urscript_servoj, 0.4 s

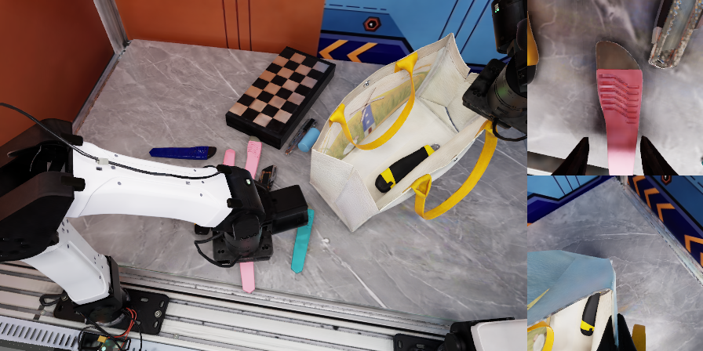R joints 14 82 91 -71 24 42, 332 -298 281, 54 -31 -79, -55 -83 -5, 4. L joints -63 93 54 -51 -7 -78, 135 85 28, 12 7 -99, 26 -97 -3, 49. Camera -120 3 687, 55 9 -83, 16 -99 0
servoj([0.2392, 1.4288, 1.5941, -1.2335, 0.4274, 0.7303]) # right
rq_move(245) # right
servoj([-1.0983, 1.6159, 0.9385, -0.8929, -0.1266, -1.3692]) # left
rq_move(126) # left

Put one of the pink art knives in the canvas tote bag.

rq_move(255) # right
servoj([-1.0902, 1.6449, 0.9160, -0.8202, -0.1235, -1.3590]) # left
rq_move(130) # left
